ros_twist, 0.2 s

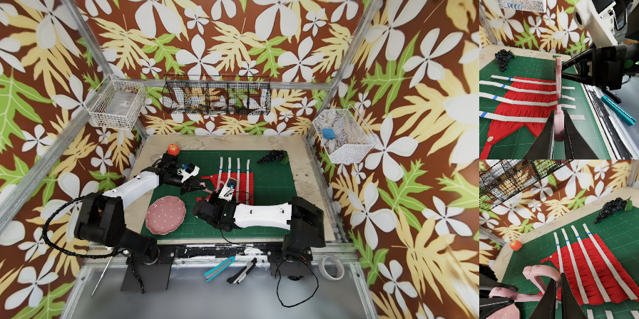R 240 -10 188, 94 -3 -35, -17 -91 -38, 9. L 249 82 180, -12 -94 -31, -98 6 17, 9. Camera -119 -60 880, 60 -3 -80, -2 -100 2

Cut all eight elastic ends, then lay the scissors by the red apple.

right_twist: {linear: {x: 0.000, y: 0.000, z: 0.000}, angular: {x: 0.00, y: 0.00, z: 0.00}}
right_gripper: {position: 0.000}
left_twist: {linear: {x: 0.001, y: 0.002, z: -0.001}, angular: {x: 0.00, y: 0.00, z: 0.00}}
left_gripper: {position: 0.000}
